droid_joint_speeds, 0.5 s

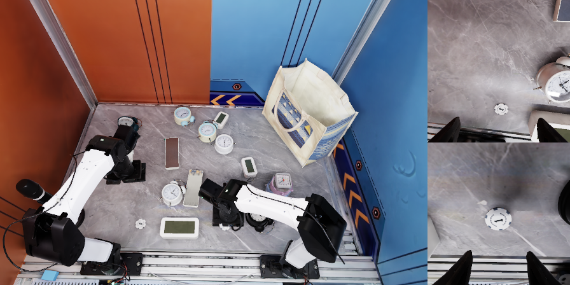R joints 58 90 59 -60 0 58, 135 -87 71, -1 -1 -100, 1 -100 1, 57. L joints -13 81 72 -76 -2 -20, 248 256 162, 10 2 -100, 14 -99 -1, 78. Camera -139 -19 964, 57 -2 -82, 1 -100 3

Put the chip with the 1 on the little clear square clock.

[-0.01, 0.06, -0.10, 0.24, 0.00, -0.02, 0.41, 0.00, 0.00, 0.00, 0.00, 0.00, 0.00, 0.17]
